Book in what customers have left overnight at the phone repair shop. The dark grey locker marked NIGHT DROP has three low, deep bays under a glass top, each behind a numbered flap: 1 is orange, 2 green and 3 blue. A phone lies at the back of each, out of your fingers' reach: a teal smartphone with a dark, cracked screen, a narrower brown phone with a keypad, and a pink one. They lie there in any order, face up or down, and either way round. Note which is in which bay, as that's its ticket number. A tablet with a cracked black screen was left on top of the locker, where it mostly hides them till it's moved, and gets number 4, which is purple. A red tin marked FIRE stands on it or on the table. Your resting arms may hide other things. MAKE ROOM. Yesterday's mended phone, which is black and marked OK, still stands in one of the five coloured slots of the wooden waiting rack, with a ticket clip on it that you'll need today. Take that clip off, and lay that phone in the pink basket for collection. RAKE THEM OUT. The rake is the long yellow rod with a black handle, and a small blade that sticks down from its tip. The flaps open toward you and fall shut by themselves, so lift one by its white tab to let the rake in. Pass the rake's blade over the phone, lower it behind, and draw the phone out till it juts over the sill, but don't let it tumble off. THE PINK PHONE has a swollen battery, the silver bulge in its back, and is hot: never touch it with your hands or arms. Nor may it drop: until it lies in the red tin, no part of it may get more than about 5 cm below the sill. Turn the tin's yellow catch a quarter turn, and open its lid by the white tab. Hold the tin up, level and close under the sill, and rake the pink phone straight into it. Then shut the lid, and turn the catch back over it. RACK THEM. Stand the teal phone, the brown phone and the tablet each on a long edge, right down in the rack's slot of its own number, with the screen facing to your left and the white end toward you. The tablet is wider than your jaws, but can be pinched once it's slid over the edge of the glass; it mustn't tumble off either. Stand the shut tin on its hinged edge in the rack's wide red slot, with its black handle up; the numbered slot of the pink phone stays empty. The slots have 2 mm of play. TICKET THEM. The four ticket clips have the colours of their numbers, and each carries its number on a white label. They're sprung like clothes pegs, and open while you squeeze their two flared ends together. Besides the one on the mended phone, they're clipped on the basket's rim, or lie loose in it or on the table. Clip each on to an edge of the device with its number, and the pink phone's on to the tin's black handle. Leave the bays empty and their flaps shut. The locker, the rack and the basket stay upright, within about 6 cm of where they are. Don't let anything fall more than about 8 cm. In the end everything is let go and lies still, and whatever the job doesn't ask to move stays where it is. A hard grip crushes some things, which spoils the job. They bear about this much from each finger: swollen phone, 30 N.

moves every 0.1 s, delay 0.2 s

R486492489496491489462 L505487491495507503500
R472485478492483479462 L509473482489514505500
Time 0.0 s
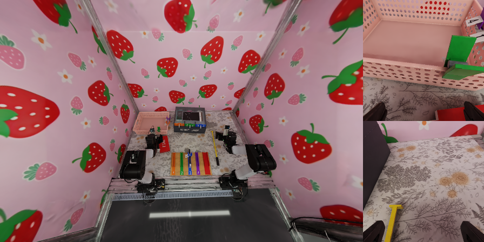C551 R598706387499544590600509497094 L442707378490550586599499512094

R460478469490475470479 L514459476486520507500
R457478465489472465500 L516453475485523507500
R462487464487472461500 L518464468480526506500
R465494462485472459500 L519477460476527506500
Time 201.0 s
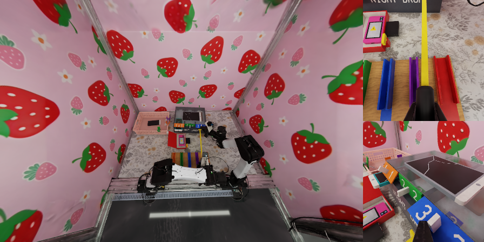C551 R546689389426514565566501575000 L542693314506567574600499492020

R501508500497500499500
R501505500
R501504500
R501502500
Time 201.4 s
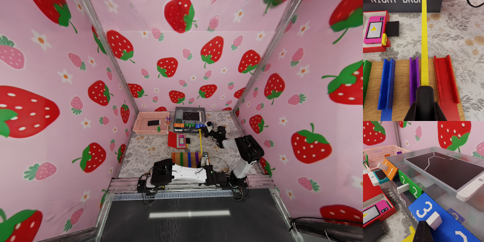C551 R547691389426517565566503575000 L542693314506567574600499492020

hold
hold
R501501501 L503500505
R501502501 L505500510
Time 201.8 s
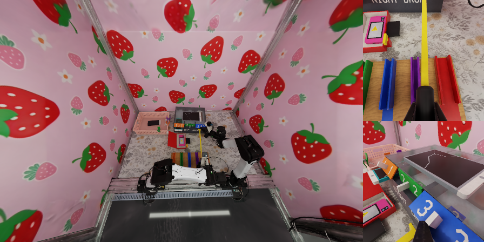C551 R547691389426518565566503575000 L541693314505567574600500493020

R501500501 L507500513
R501497501501501500500 L508500513
R501495502502501500500 L509500508501502500490
R500494502 L510499504502502500490
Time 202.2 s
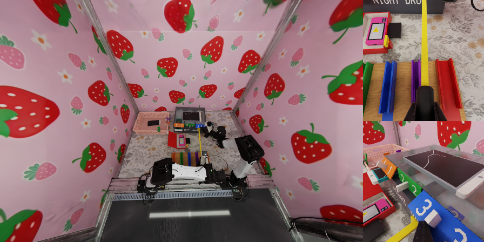C551 R547691389426518565566503575000 L541693317504567574600500495020

R500492502503500501500 L510499503503502500490
R500491503503500501500 L510498503505502499490
R500490504503500501500 L510498503506502499490
R500490504504501501500 L510497504507502500490
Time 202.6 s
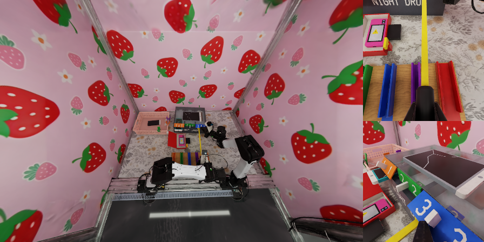C551 R547691389426518565566503575000 L541693318505567574600499494020

R501491504503501501500 L509497506508501500490
R502493503 L510497507508501501490
R502493503 L511497511509501501490
R502494503 L513496514509501501490
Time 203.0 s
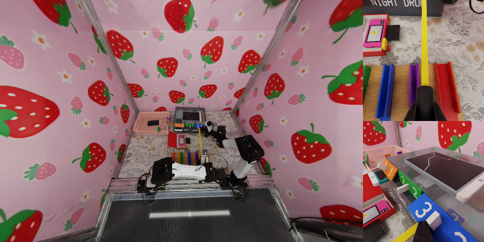C551 R547690389425517564566503576000 L542693318505566575600498494020

R502494503 L514495520509501500490
R502494503 L514494525509501499490
R502496502 L513494529508501499490
R502498502 L512494531508501499490
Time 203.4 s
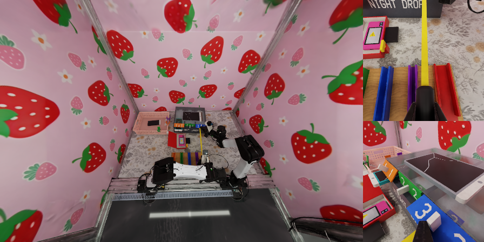C551 R546689390425515564565502576000 L543693320505565576600499494020

R502500501 L511495530508501500490
R502501501 L510496529509501500490
R502501501 L510496529509501500490
R502501500 L509497529509501500490
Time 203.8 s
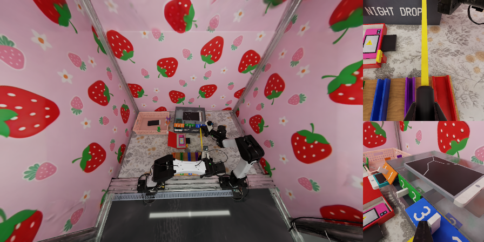C551 R546688390425514565566501575000 L545693328506564577600499494020

R502502500 L509496530509501500490
R501502500 L509497530509501500490
R501503500 L509497530508500500490
R501504500 L510496530508500500490
